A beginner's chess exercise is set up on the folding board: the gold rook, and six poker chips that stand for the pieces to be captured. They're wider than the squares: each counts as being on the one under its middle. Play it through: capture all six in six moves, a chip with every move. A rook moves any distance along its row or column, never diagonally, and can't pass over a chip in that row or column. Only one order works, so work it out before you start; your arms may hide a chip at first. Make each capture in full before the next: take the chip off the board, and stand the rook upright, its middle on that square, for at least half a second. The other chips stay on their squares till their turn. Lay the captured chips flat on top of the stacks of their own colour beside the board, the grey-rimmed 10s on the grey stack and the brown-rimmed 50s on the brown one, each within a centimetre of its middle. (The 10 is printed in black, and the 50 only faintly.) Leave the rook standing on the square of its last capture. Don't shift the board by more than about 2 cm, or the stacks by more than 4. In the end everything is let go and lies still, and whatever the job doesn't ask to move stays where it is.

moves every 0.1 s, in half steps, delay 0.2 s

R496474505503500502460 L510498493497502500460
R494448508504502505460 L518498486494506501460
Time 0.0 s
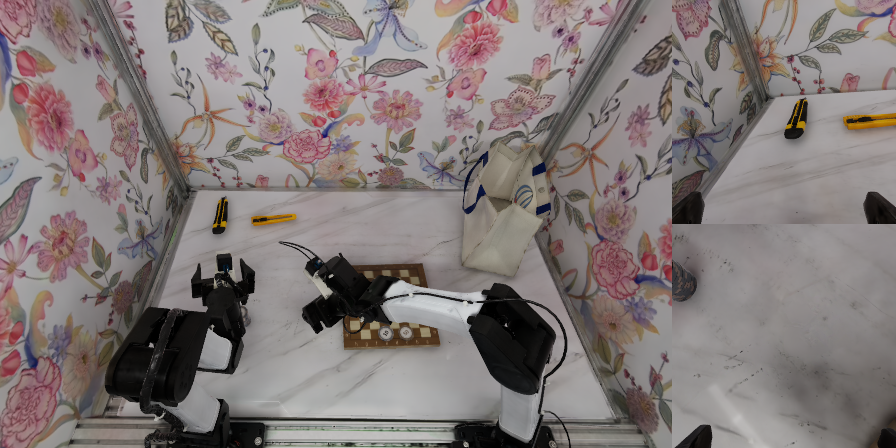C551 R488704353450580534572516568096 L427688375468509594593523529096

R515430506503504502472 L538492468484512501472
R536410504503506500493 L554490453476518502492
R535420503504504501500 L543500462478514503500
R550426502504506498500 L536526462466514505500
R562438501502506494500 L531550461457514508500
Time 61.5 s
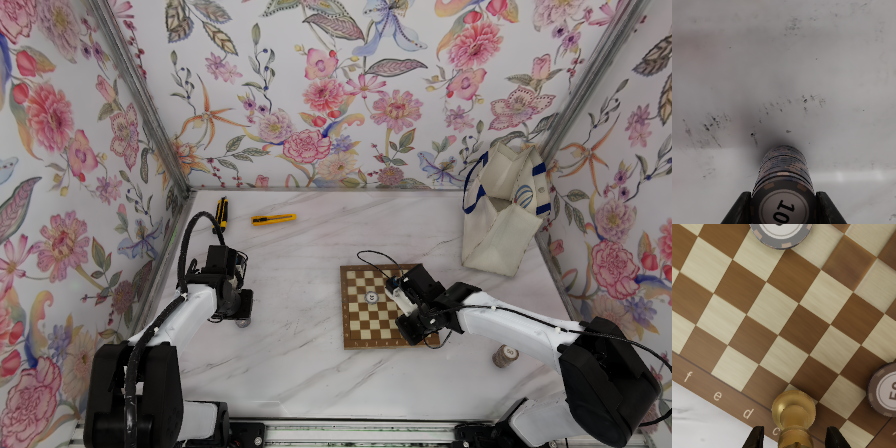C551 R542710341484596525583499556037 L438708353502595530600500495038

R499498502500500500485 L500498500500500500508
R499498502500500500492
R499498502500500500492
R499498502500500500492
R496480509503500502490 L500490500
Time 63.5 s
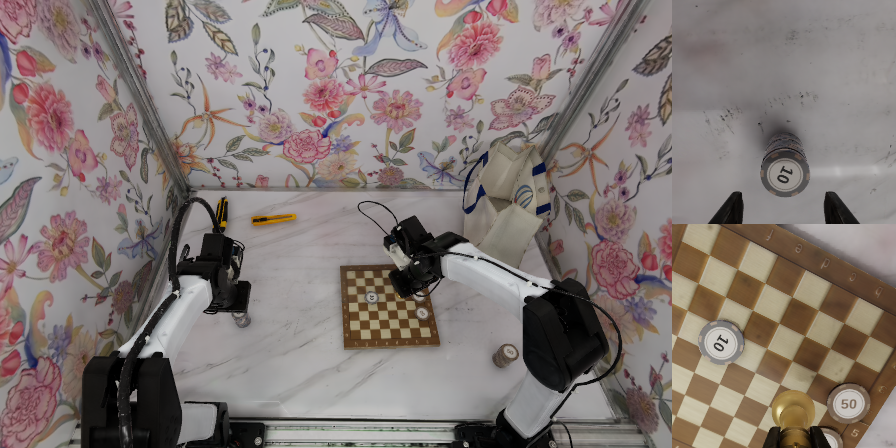C551 R541703364489597524589499545019 L438698353501595530600500495049

R501514513
R503520510
R504522505496502502490
R504526501
R507528498
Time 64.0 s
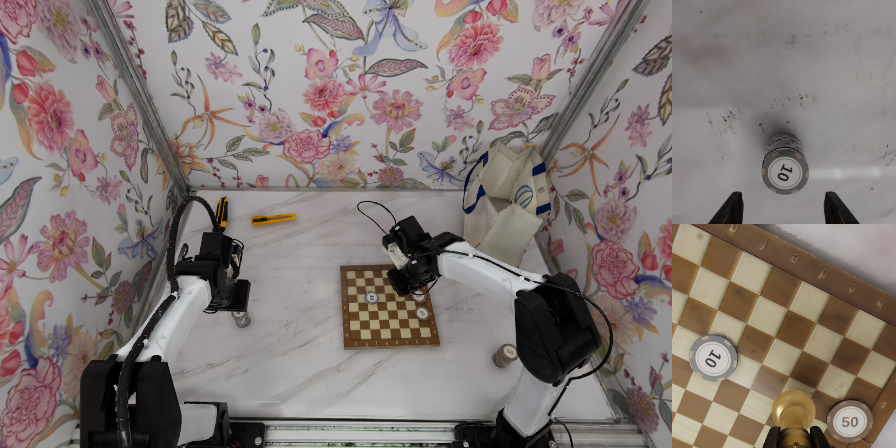C551 R540704367488596525589500545019 L438697353502595530600500495049

R507522498
R506516495
R508514493
R508514493
R508514493
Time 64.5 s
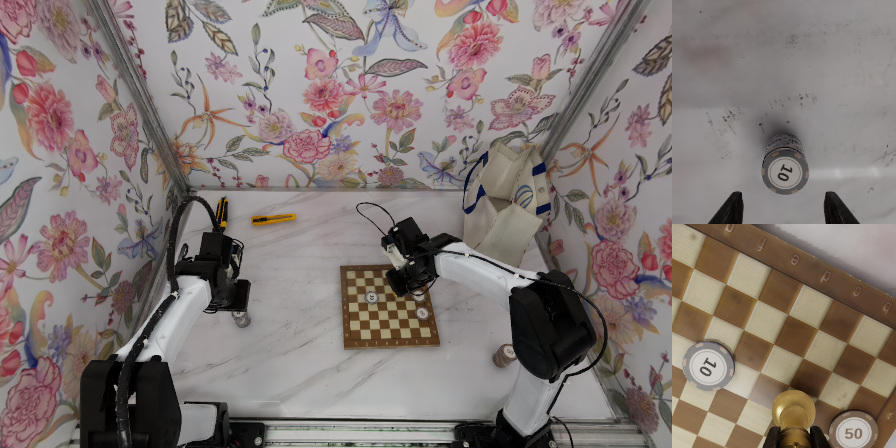C551 R540706367488596525589499545019 L438697353502595530600500495049

R509514492
R508512493
R505508496
hold
hold
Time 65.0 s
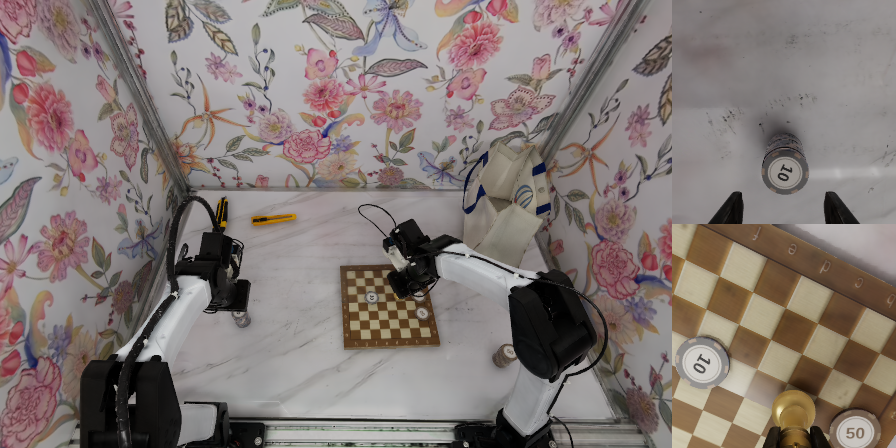C551 R541708366488596523590501544019 L438697353502595530600500495049

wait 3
R501504498 L510500503
R503508500 L522502504500504500500
R503510500 L548502508500508500500
R502508501 L573504512500514500500
L567504514500510500500
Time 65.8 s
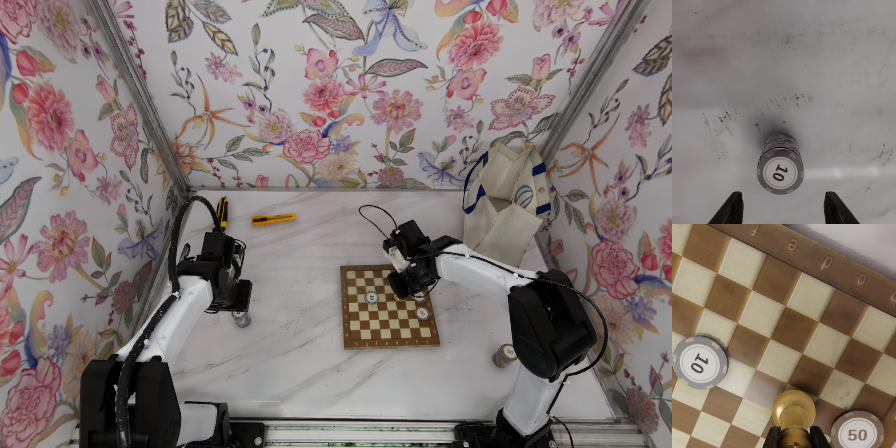C551 R541709366488597523590501544019 L441697353503595530600500492049

R499500502501498498518 L564504517500510500500
R500500503501498498518 L567504520500510503500
R499498502501498498514 L578504522500516503500
R499498502 L559504518502512501500
R498484506504500501500 L554504517502510501500
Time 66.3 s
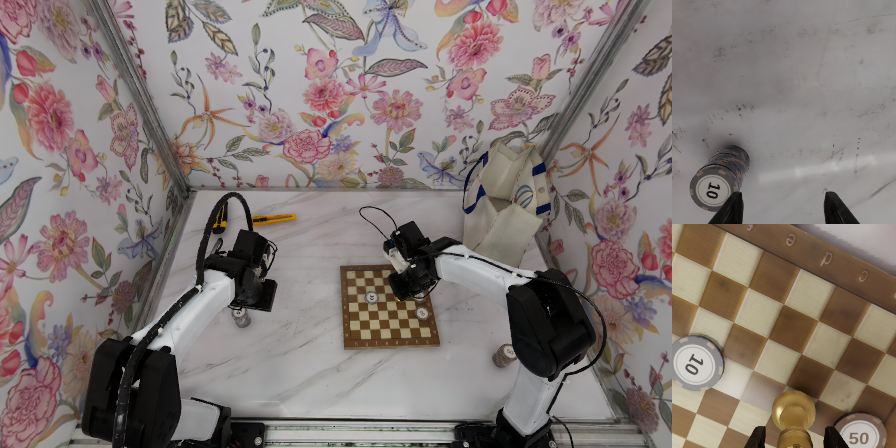C551 R541710366488597523590501544036 L457698354507596528598499478049

R496470509506500502500 L563506516502514501500
R493456512508500503500 L582506520500520503500
R493456512509500504500 L563506516500516503500
R501448498508500503500 L560506517502514501500
R510444483508500503500 L564508515500516500500
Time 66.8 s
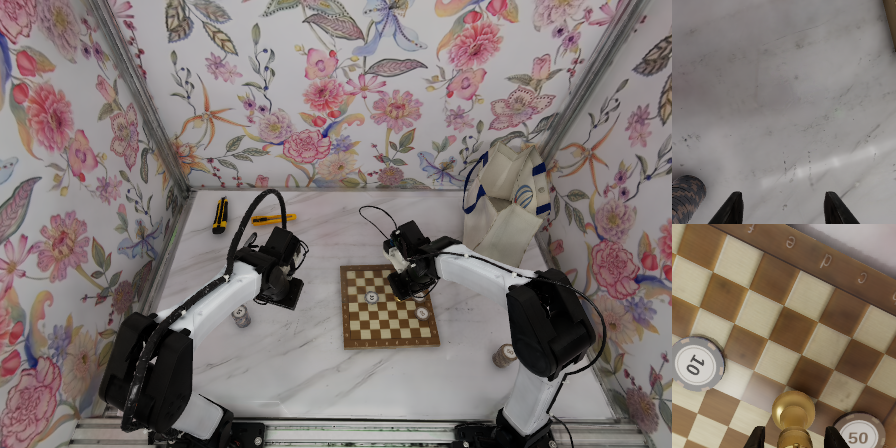C551 R541709367487596523590501544036 L472699357511596526594499465049

R516434472508500503500 L581510518499522502500
R513446475506500502500 L565508513499518502500
R522462457 L565508513500518500500
R531476441 L567510510499522502500
R540478422 L585512513499528502500
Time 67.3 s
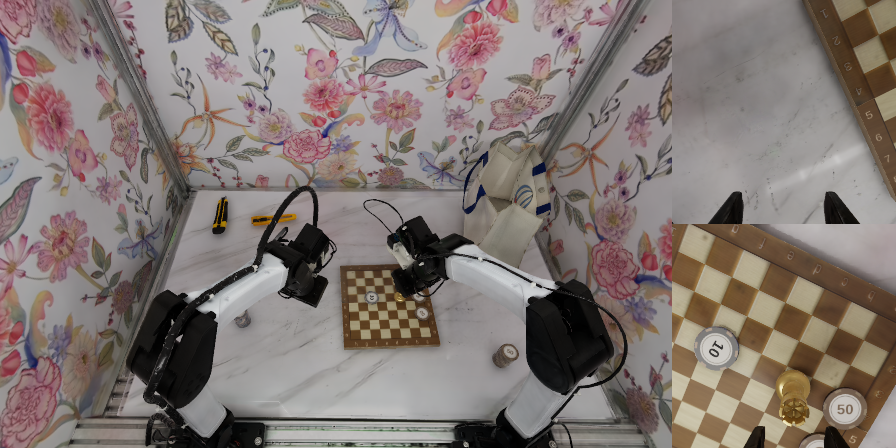C551 R542701364485595527590501544036 L484699359514596525589499455049

R527472446 L565514506498522503500
R525476449 L564516505496522502500
R529488444 L567516507496522502500
R536496427 L583518509496526502500
R526488447503500500500 L563518499496522502500
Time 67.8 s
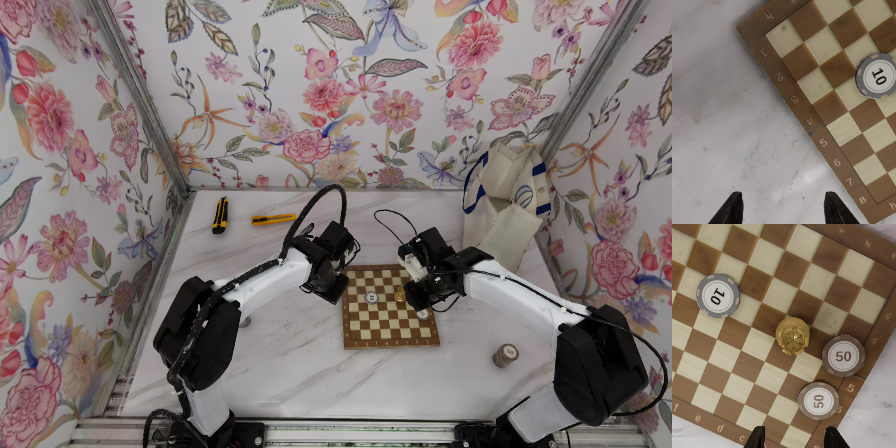C551 R548700352486596525590501544036 L498700362517596524583500444049

R521486458 L561524495493520502500
R519492464501500498500 L560526499492520504500
R522498457 L571528505495520504500
R519496464 L560528497495518504500
R514494471 L543532492494516505500
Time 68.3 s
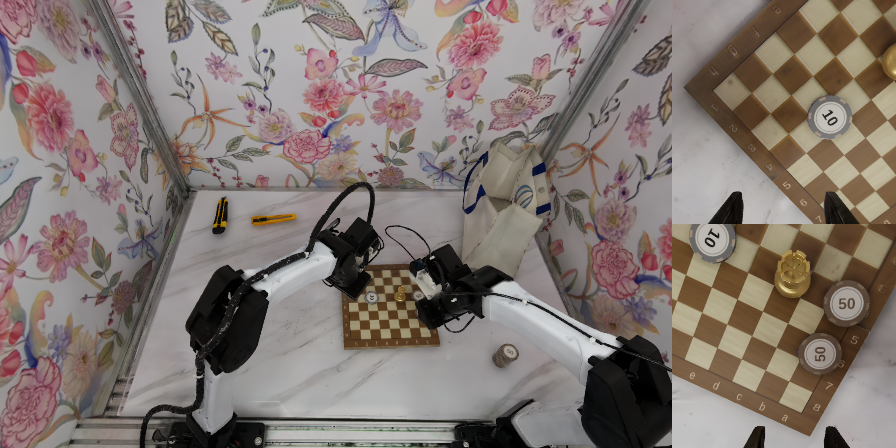C551 R553700344486596525590501544036 L511701365520595522576499435049

R511494478500500497500 L531534495492512504500
R509494482 L526536499495510504500
R507494483 L524536495495510504500
R506494485 L522530494495508504500
R506492485 L524526498496508502500
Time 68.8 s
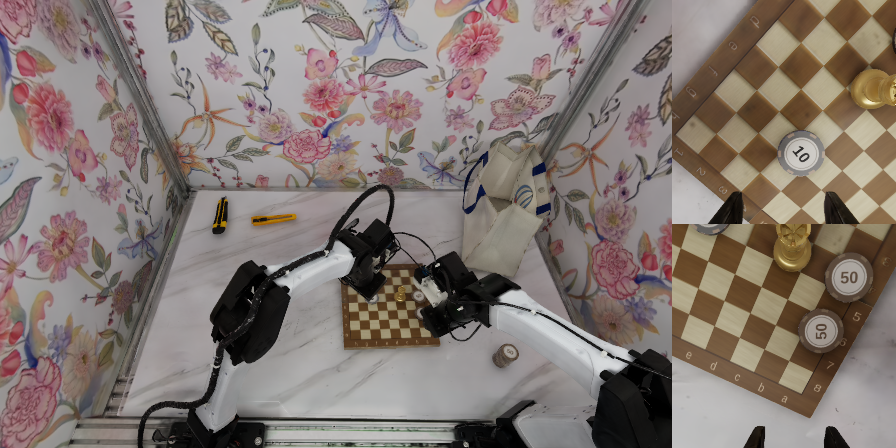C551 R555700340487596524590501544036 L519706365520596519570499429049

R505492489 L518526499496506502500
R504492491 L512530497496506502500
R504494491 L511534496496504502500
R504492491 L511530496
R503494492 L509526494
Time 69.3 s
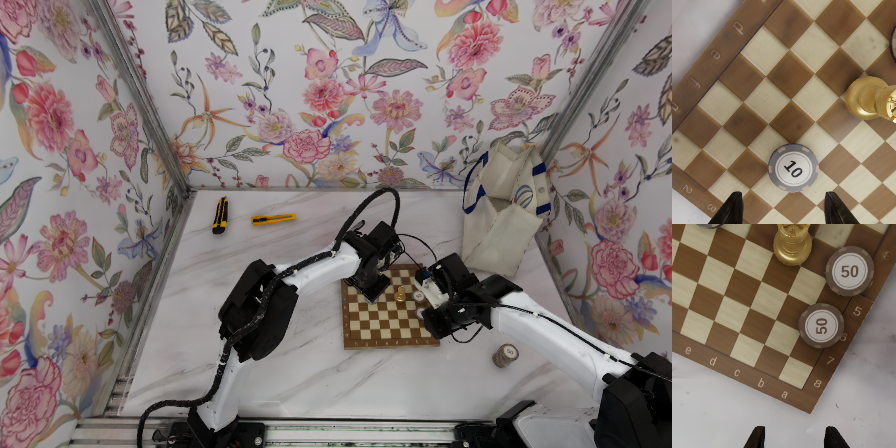C551 R555700339487596524590501544036 L521708366521596519569499428049

R501496496 L508524493
L506522495
L505522494
L505522494
L505520494
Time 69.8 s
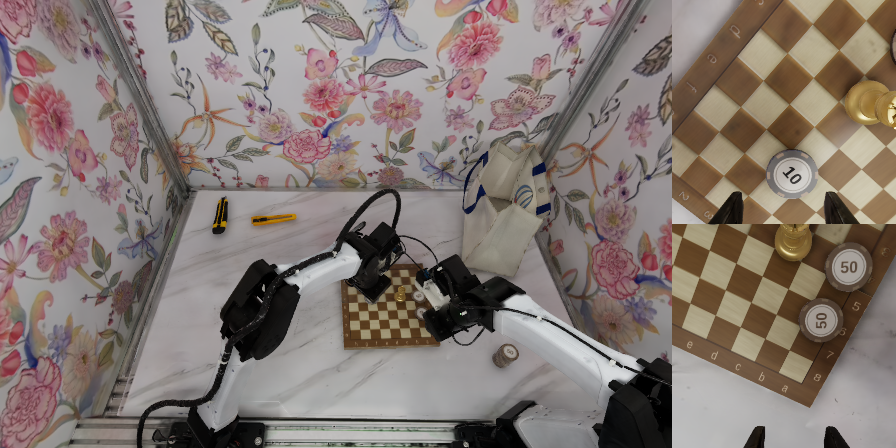C551 R556699338487596525590500544036 L522709366521596519569499428049

L504512495
L501504498
hold
hold
hold
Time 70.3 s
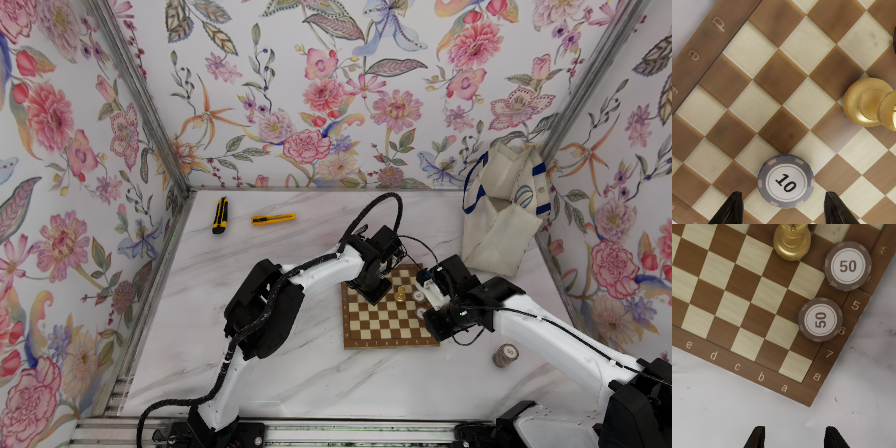C551 R556699338488596525590500544036 L523711365520596517568499427049

L500508500
L503516500
L503520500
L501526498
L499526494
L499526494
L499522494
L498518496
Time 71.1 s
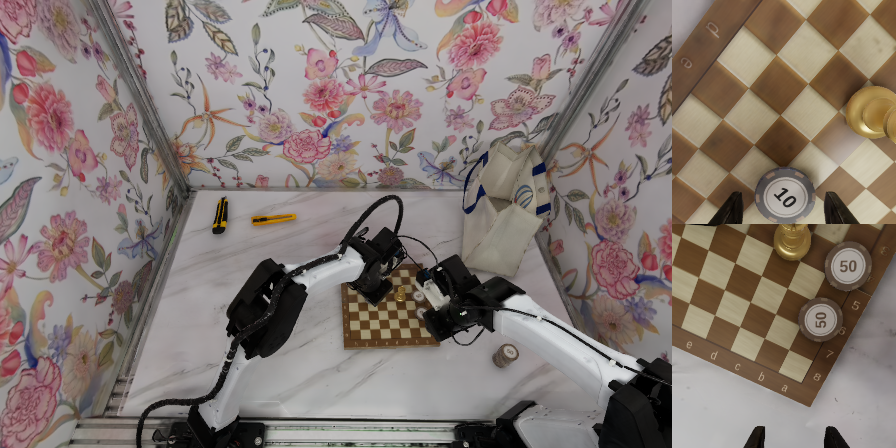C551 R556699338488596525590500544036 L524714366521596518568499426049

L498518496
L496514495
L496514495
L495512494
L495512494
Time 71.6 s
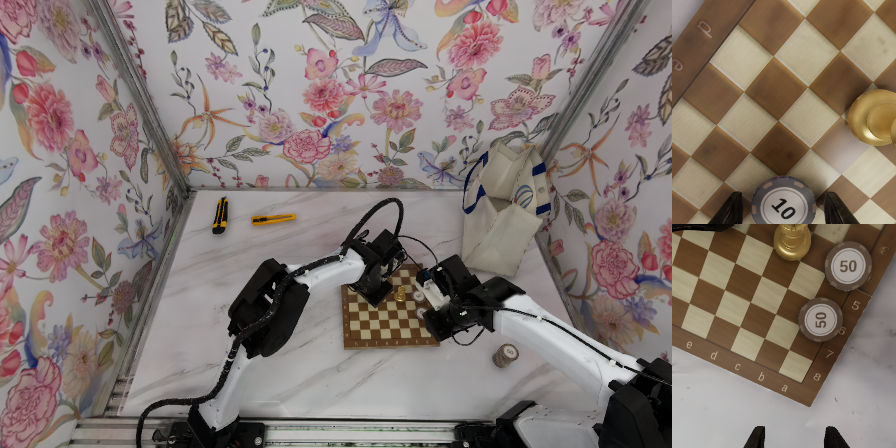C551 R556699338488596525590500544036 L524715366522596518568499426049

L495510494
L495510494
L495508494
L495506496
L497504498
hold
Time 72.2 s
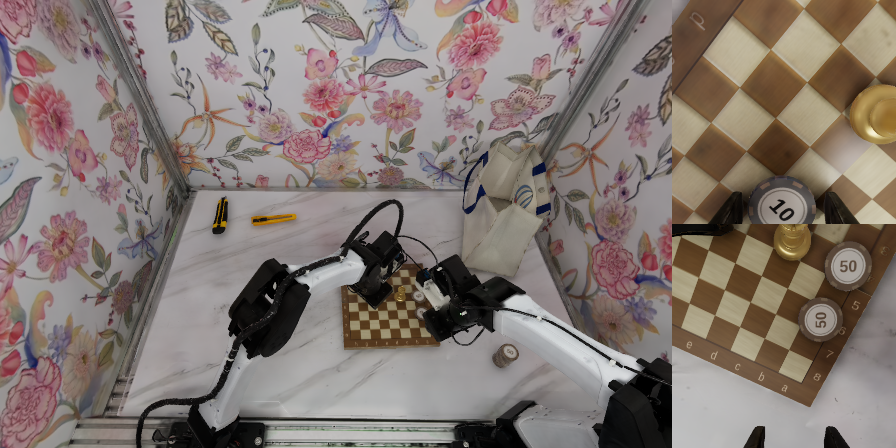C551 R556699338488596525590500544036 L524716365521596517567499426049

hold
L499502502500500500479
L499500502500500500479
L500500500500500500489
L500500500500500500490
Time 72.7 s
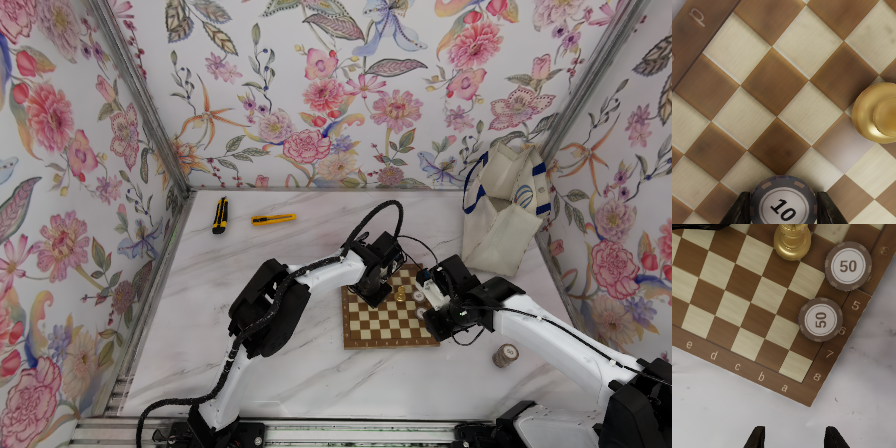C551 R556699338488596525590500544036 L524716365521596517568499426038

L500500500500500500490
L500500500500500500490
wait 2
L505478504502500497490
L510456510505500494490
L504436508505498494490
L497414508505498494490
R498500506 L470402503505492494490
R496500512 L448394499506486492490
R494500515 L442398497508484493490
R487496528 L424420496506480495490
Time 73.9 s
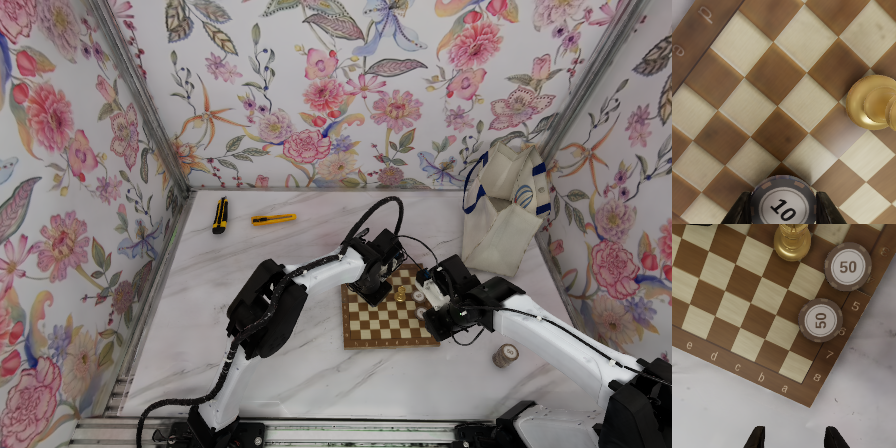C551 R556700338488596525590500544036 L522710364520596517569499427038

R481488543 L415442494505476496490
R474484555 L403454490504474498490
R480484545 L433454500505480496490
R479486549 L436452505509478494490
R476486559502500501500 L430456503510476497490
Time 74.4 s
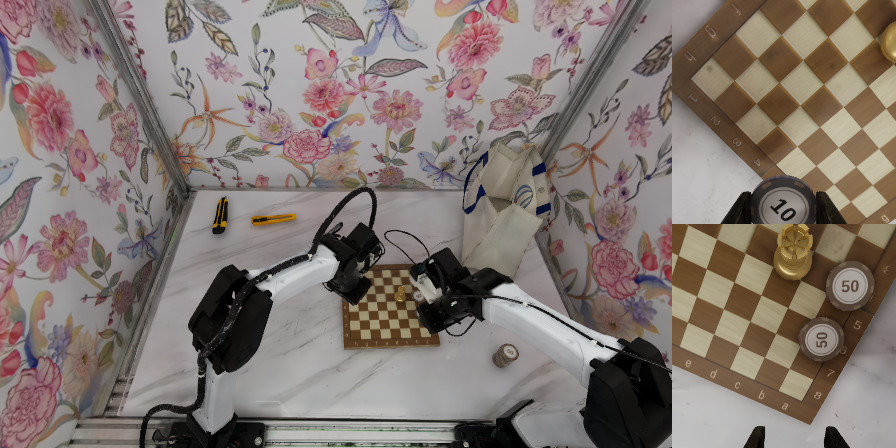C551 R553700343488596524590500544036 L506703361518597518577497437038

R468486573 L409462495508472499490
R477490558 L429458505510476497490
R480492550 L431460506511476498490
R479494552 L428464504511474498490
R474494563499500502500 L408468497508470499490
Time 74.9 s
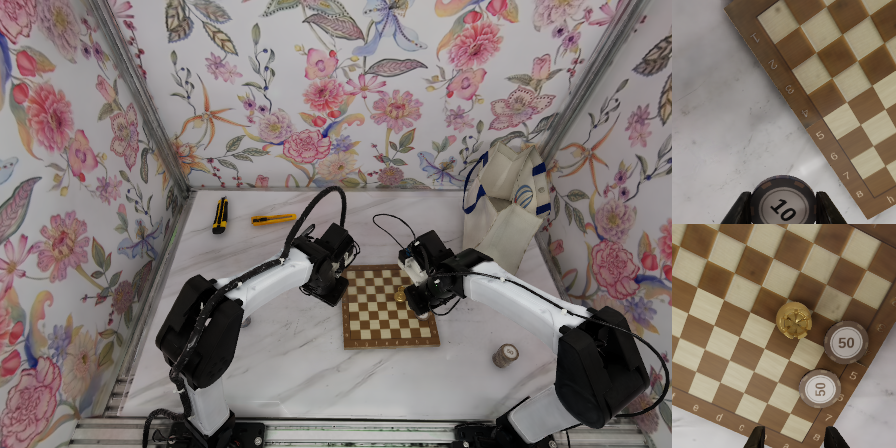C551 R547700353488596524590500544036 L494701359516597521585497448038

R482496549 L426466503511476498490
R488502536 L428464504511476498490
R493508527 L426470500510476500490
R491514533 L409472495507470500490
R491512528 L427472501509476502490
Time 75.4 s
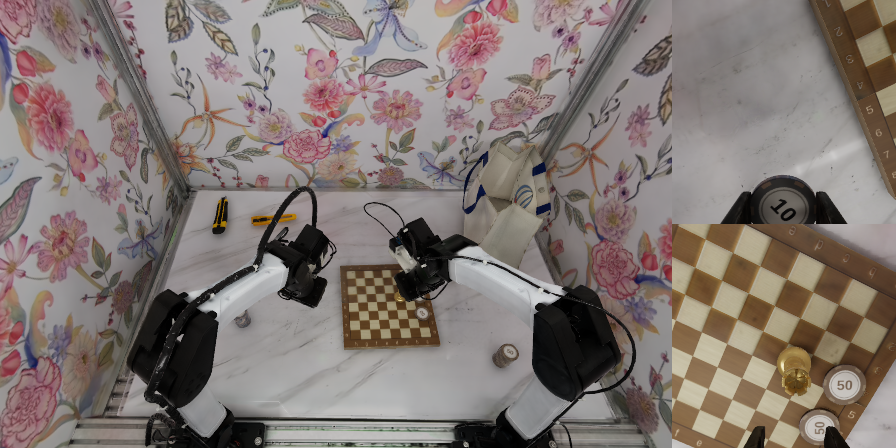C551 R543700361488596524590500544036 L479700357512597523592497461038

R495508524 L427472498509478502490
R497502520 L422476492509478502490
R497502520 L403478486506474502490
R497504518 L426476493506480502490
R499502514 L429478492506484502490
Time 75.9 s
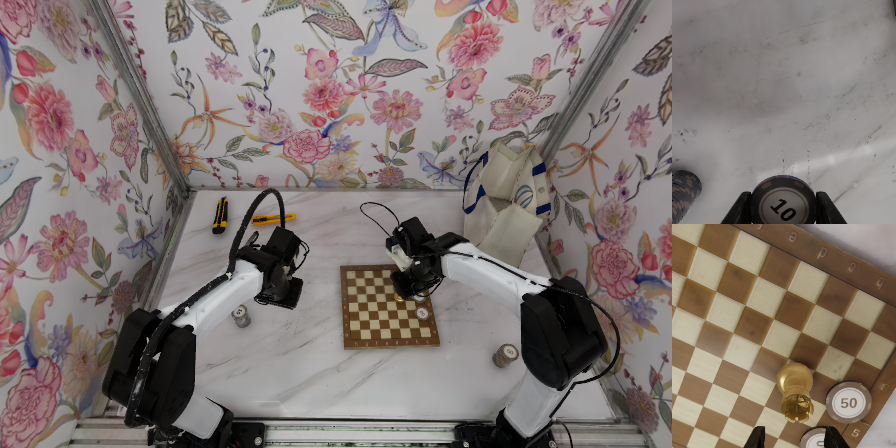C551 R542703364489597523590500544036 L464699355508596525597498477038

R501498513 L426482490505484504490
R501496513 L415484484505484504490
R502498511 L432480487506488502490
R502498511 L447482488506494502490
R500498510 L456486490503496502490
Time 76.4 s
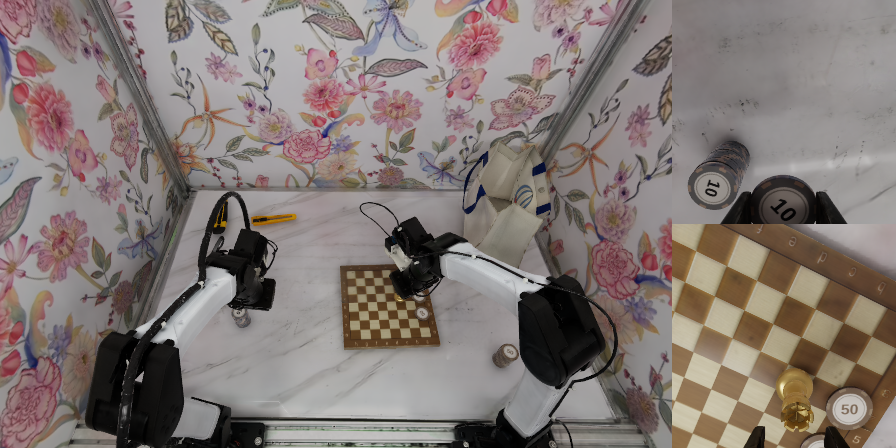C551 R542704364488597523590500544036 L450699353504596526600498491038

R500496507 L457486491
R498498503 L464486491504498501490
L472484491
L476484492504500501490
L484482495
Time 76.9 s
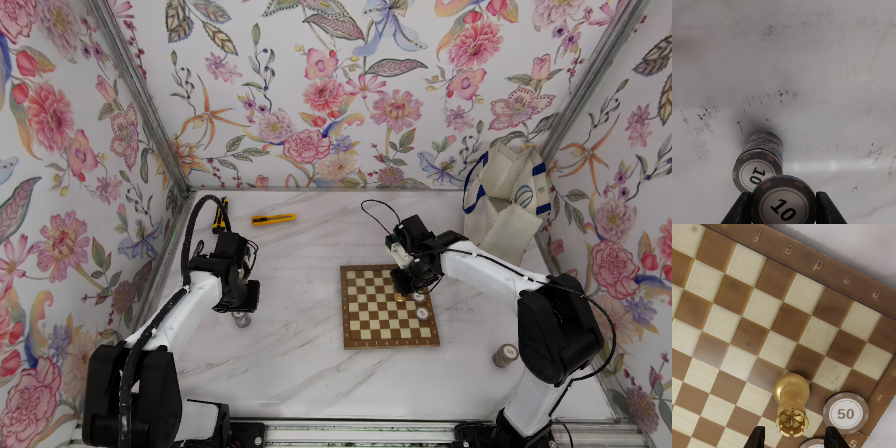C551 R542704366488596523590501544036 L442699352502597526600500495038

L485488497
L484490495
L481494496
L484490498506502499490
L492486501507502500490
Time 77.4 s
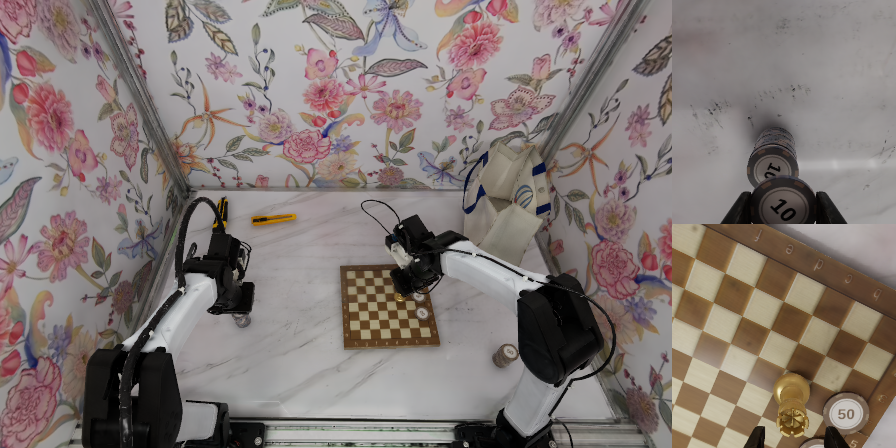C551 R542704366488596523590501544036 L439700351501597525600500496038

L496482505510502500490
L496480505510502500490
L496480505510502500490
L497480508510502500490
L498484506507502500490
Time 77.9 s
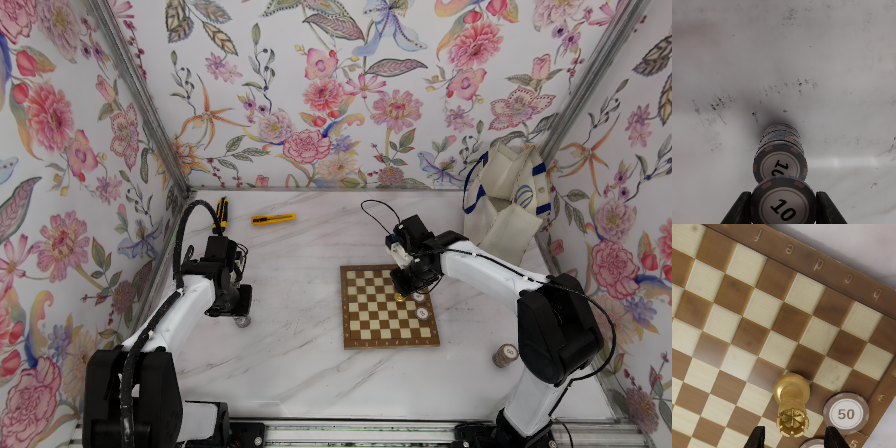C551 R542704366488596523590501544036 L439701350501597524600500496038

L496490505
L498494503
L498496503
L500496503
L500496503
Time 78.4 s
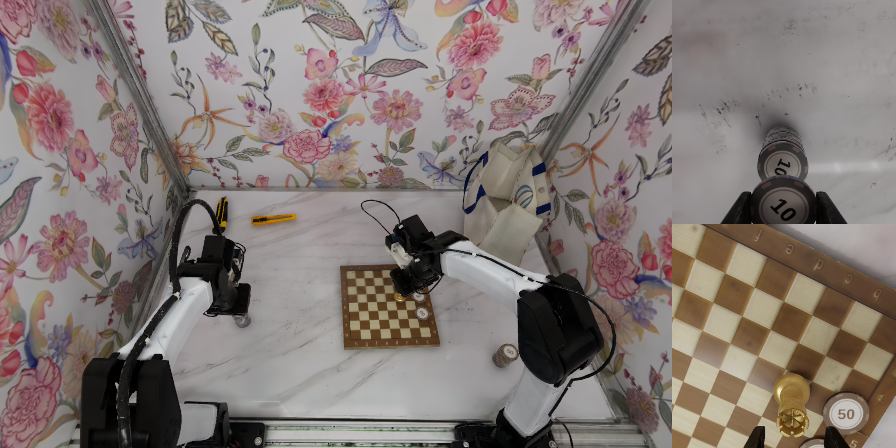C551 R542704366488596523590501544036 L438699351501596527600500495038

L500496503
L500496503
L500496503
L500496503
L500496503
L500496503
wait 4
R499508502 L500514500
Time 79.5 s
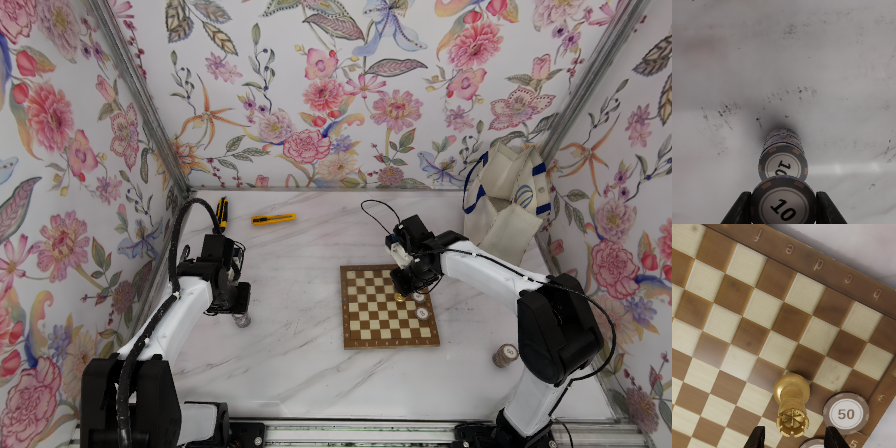C551 R542704366487596523590501544036 L438699352502596528600500494038

R499516502 L499524502
R499518502 L499526502
R500520500 L499534502
R501522498 L498540499
R502524494 L498542499
R503528492 L498544496
R504526491 L498538496
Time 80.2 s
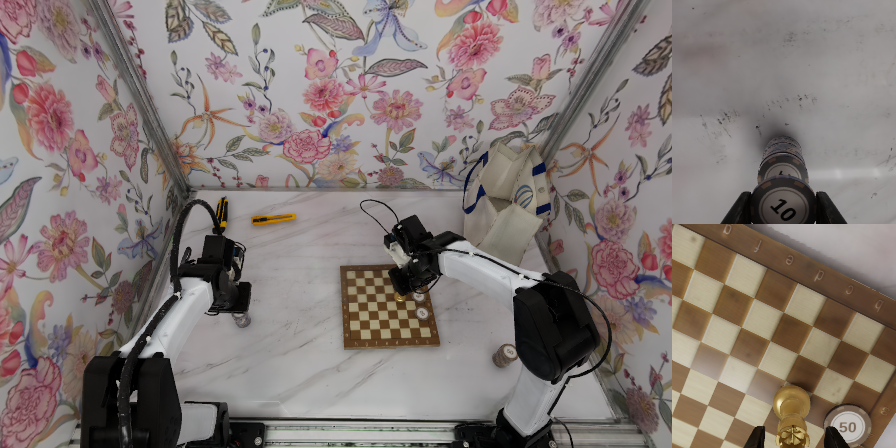C551 R541705368487596525590501544036 L438701353502595530600500494038

R506526492 L498538496
R505524489 L498536496
R505520489 L498534493
R507518488 L499530492494500501490
R505516489 L497526490
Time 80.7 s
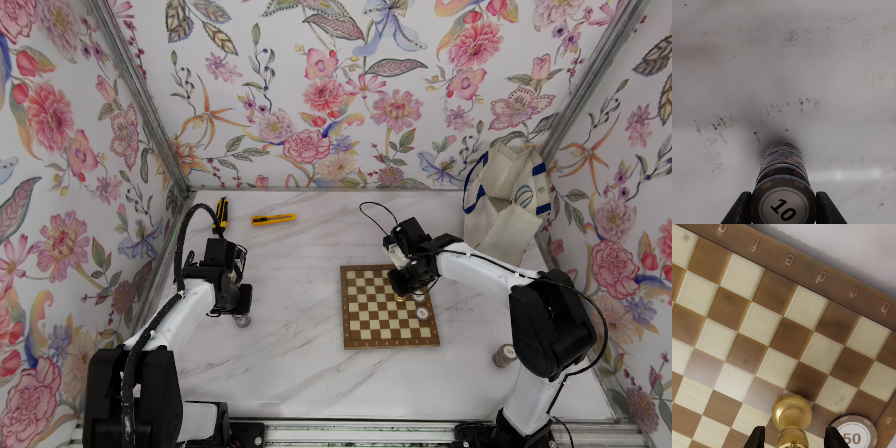C551 R541708368487596525590501544036 L438703354502595530600500495038

R507516488 L497524490493500500490
R507514488 L498524489493500500490
R507516488 L498524489493500500490
R505512489 L500522490494500501490
R505506494 L499514494
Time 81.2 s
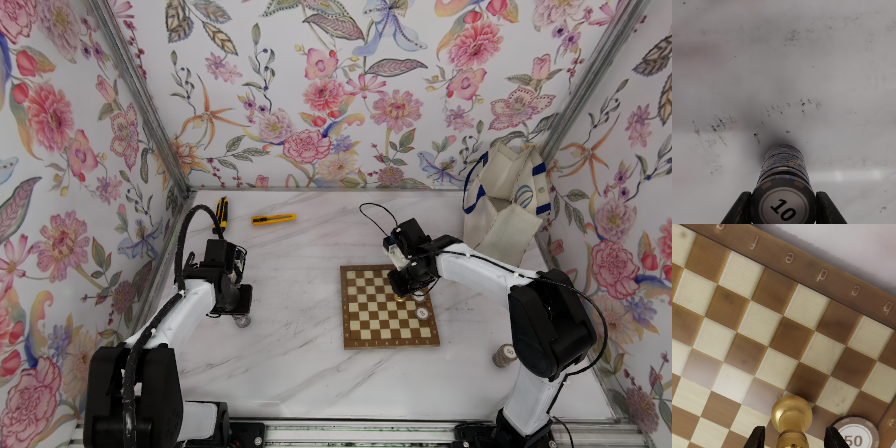C551 R541709367487596524590501544036 L438705353502596529600500495038

R502502497 L500504500
hold
hold
hold
hold
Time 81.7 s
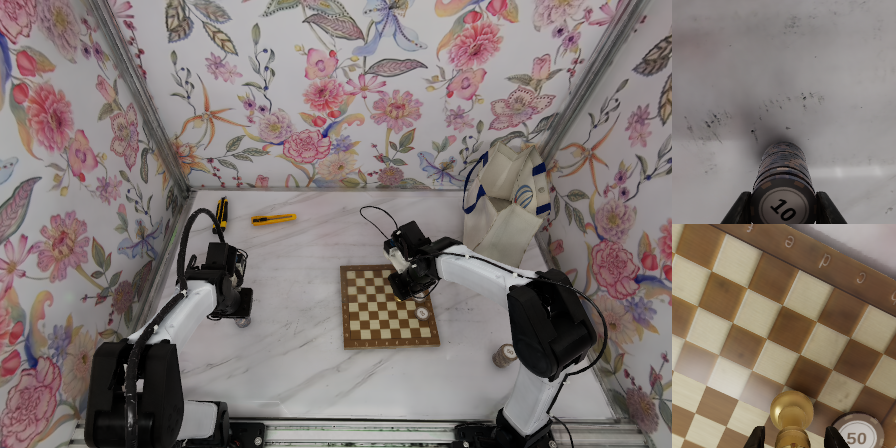C551 R541710366488596523590501544036 L438707353502596528600500495038

R500500500500500500474 L500500500500500500514
R500500500500500500474 L498500499500500500511
R500500500500500500486 L498500499500500500508
R500500500500500500492
R500500500500500500492
R500498500500500500492
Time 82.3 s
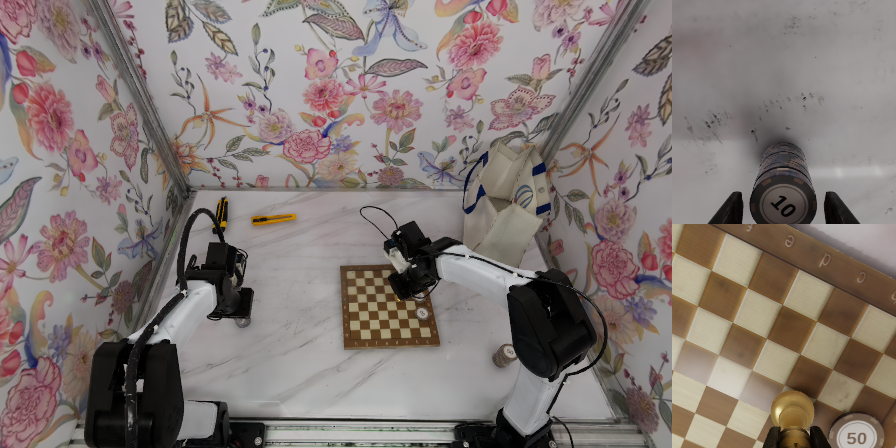C551 R542710366488597523590501544019 L438707353502596528600500495049

R497480508504500501490 L500492500
R492462514508500503490 L500484500
R485446514508498503490 L500464500
R476432512506496505490 L500446500
R452426507506490505490 L499432504
R432432495505484504490 L499430502
R421454486502482501490 L501452496
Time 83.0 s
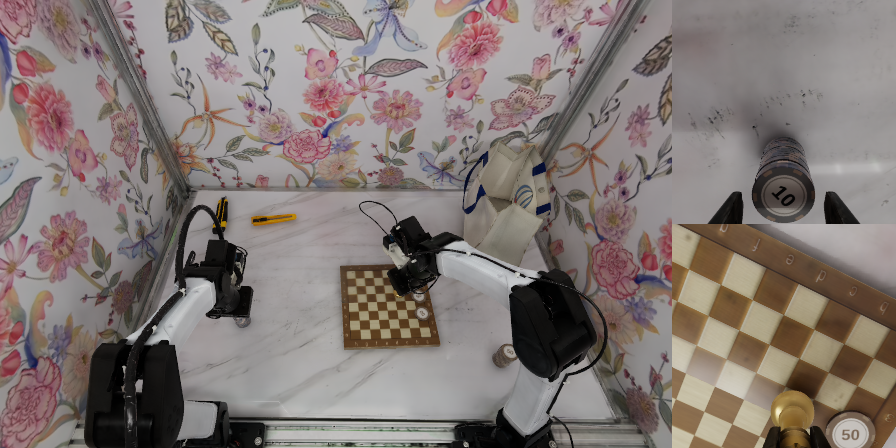C551 R539704368486596525589501545019 L438702353502596528600500495049

R425480484498484499490 L500470493
R451502489495490496490 L499482492
R469518492494492495490 L500482497
R477520498497494498490 L500480500
R476518502 L500480503
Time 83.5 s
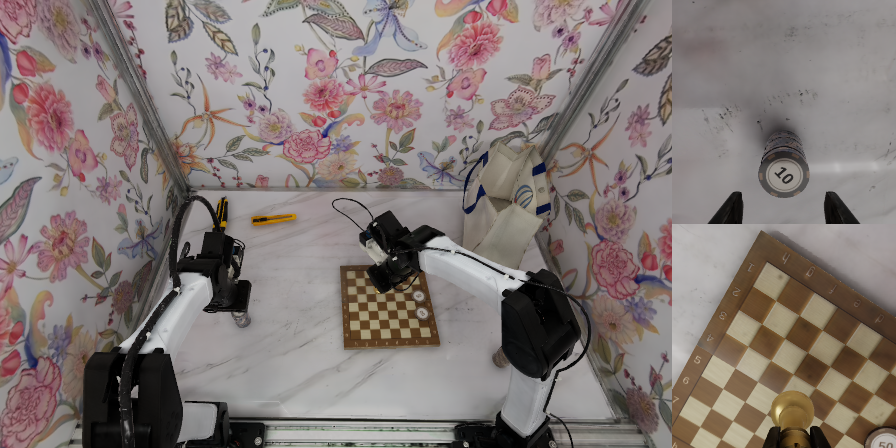C551 R526701366484596523584501555019 L438699352502596527600500495049

R476508505502494501490 L499482504
R480508507 L500488503
R485508507 L500494500
R485512507502496501490
R488516503
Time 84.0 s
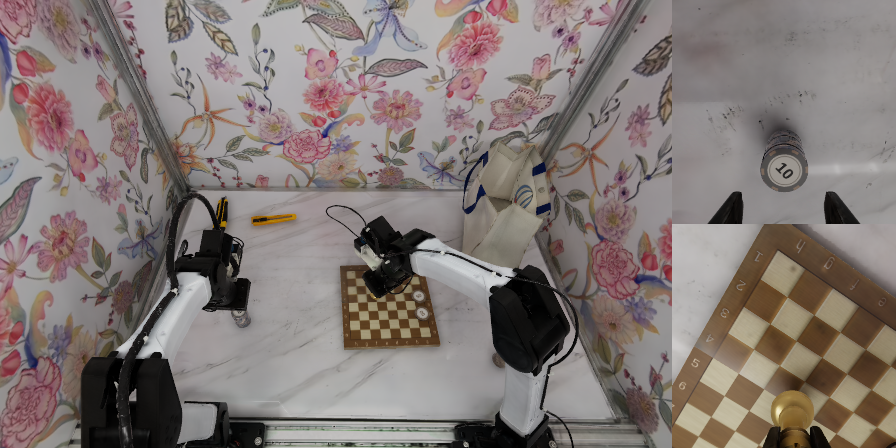C551 R524704366484596522583501556019 L438696353502596528600500495049

R489516502
R491516498498496499490
R491516498
R492514497
R492510497
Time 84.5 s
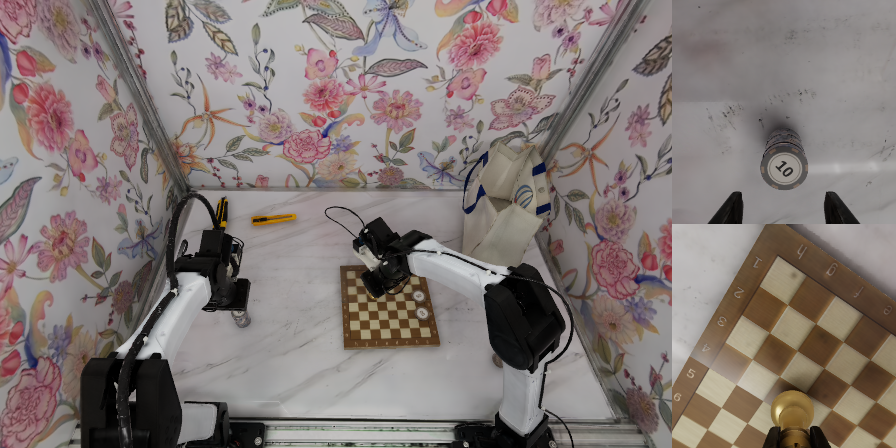C551 R524707367484596521583501556019 L438696352502596528600500495049

R492506497
R492504497
R494504498
R494504498
hold
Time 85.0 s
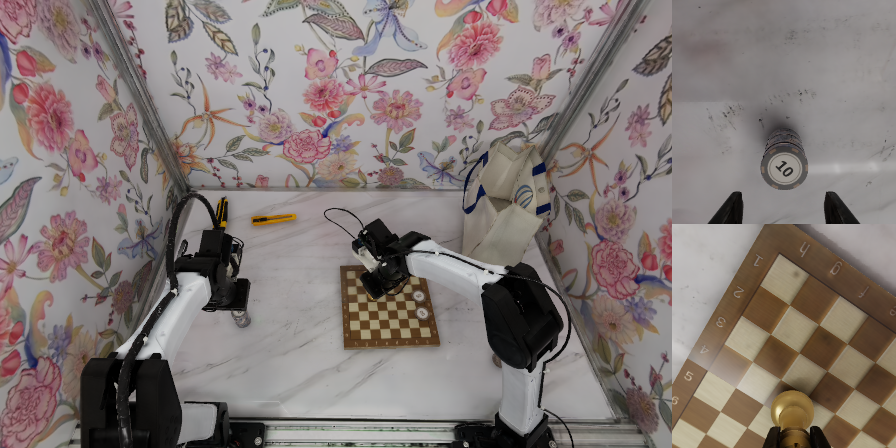C551 R523708366484596521583501556019 L438696352502596528600500495049

hold
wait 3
R500502500
R497506500
R497508500
R498510499
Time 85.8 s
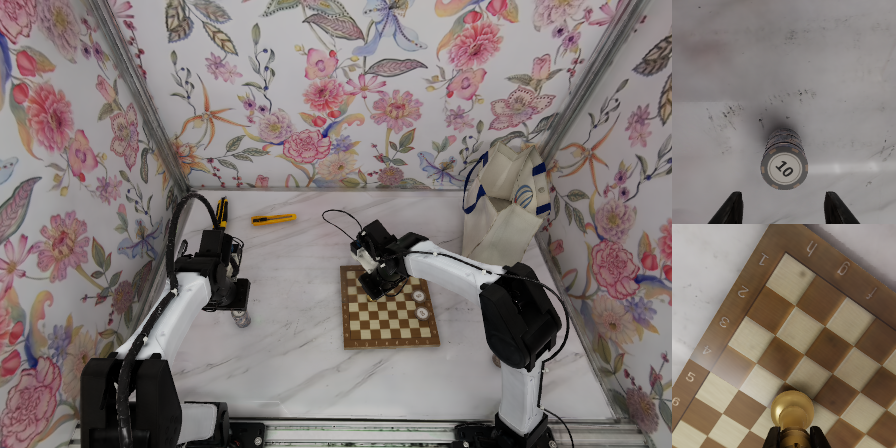C551 R523708366484596521582501557019 L438696352502596528600500495049

R501508498498500499518
R502506497498500499519
R501504498500500500514
hold
hold
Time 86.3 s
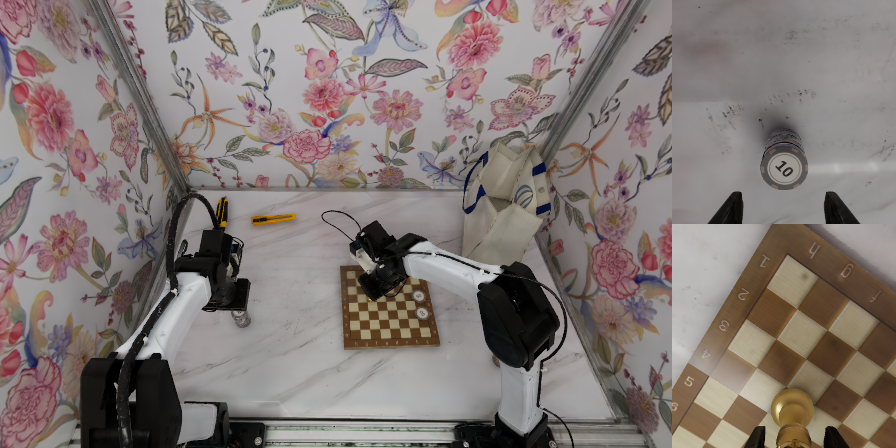C551 R522709366484596521582501557036 L438696352502596528600500495049

hold
R496476505503502502513
R495454511506502505513
R503432510506506505507
R512410511506510505500
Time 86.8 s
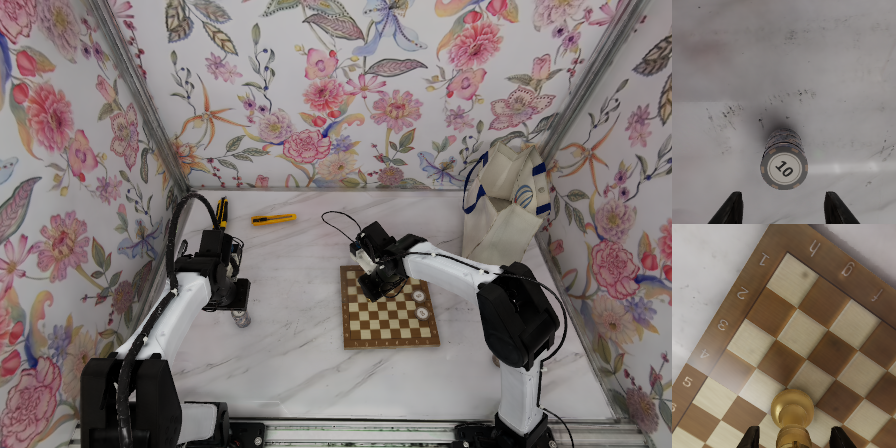C551 R523709366484597521582501557049 L438696352502596528600500495049

R541410508506516505500
R569418504506522505500
R592450500503526502500
R604482497500528500500
R596504494498526499500
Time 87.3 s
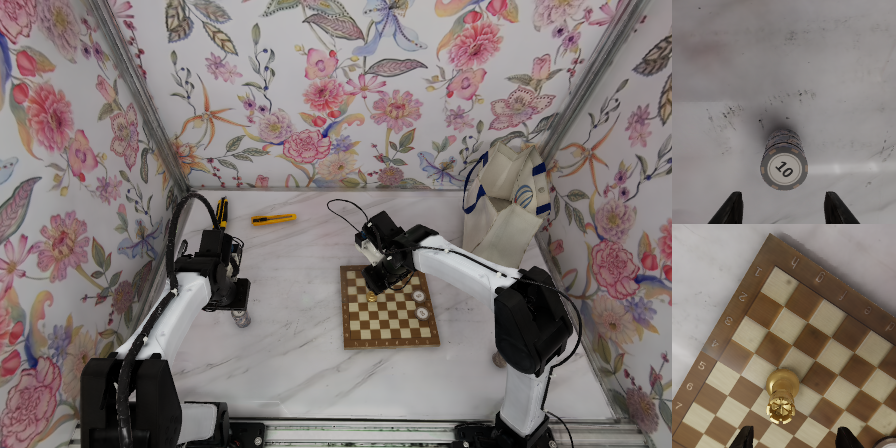C551 R528699367483595525585501552049 L438696352502596528600500495049

R587514497500524500500
R578510505506522502500
R569504511509520504500
R545492513509516504500
R530494517510512503500
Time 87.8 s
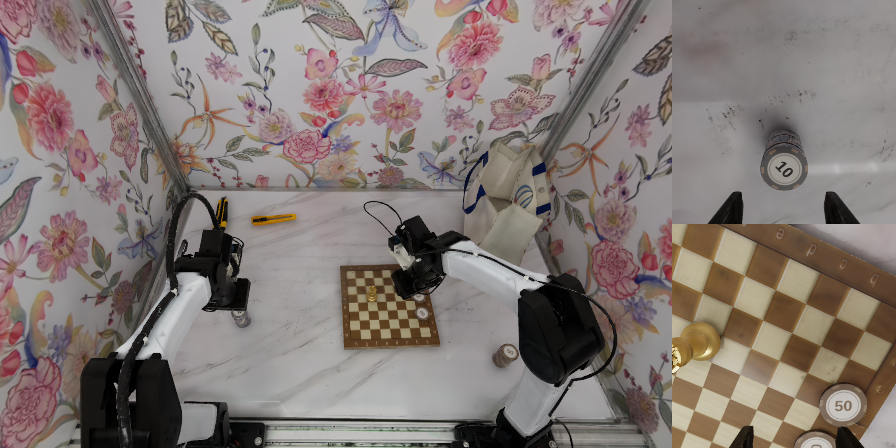C551 R547706364490597521592501540049 L438696353502596528600500495049

R523498517510510503500
R525506513508508503500
R526504512508508503500
R521494515508508503500
R512494514508506503500
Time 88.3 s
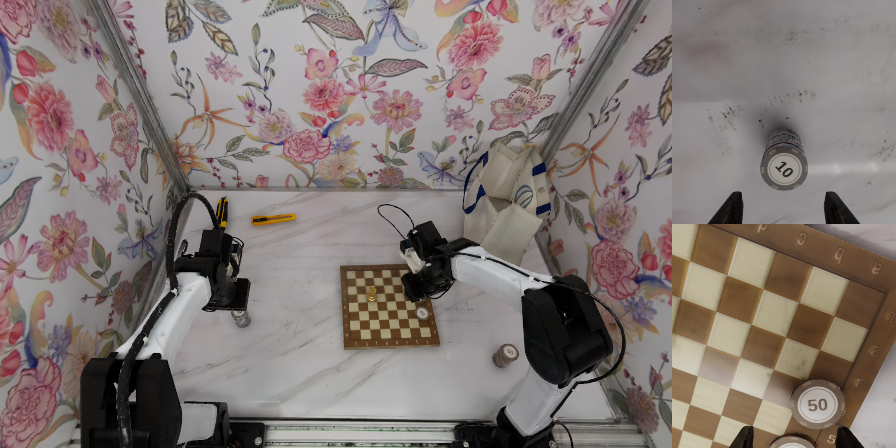C551 R551710365490597523594501535049 L438696353502596528600500495049

R507496510506504502500
R507502508
R508506506502504501500
R508508506
R508506506
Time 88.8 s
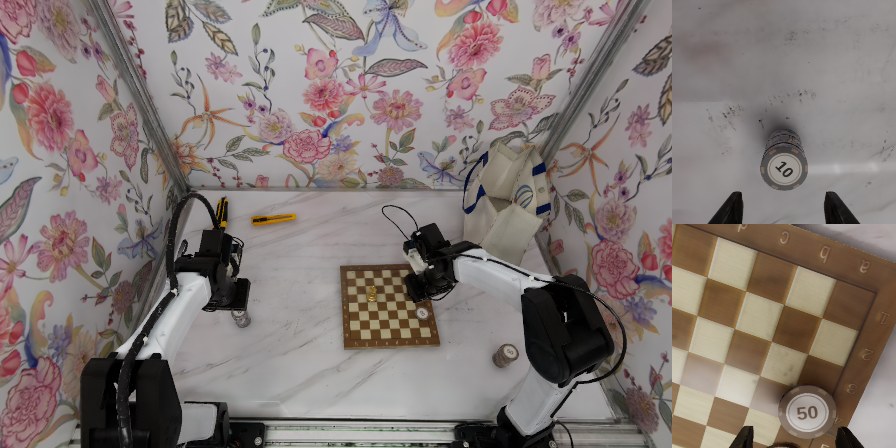C551 R552711365490597524594501534049 L438696353502596528600500495049

R508506506
R509504504
R508502506
R509500504
R509500504
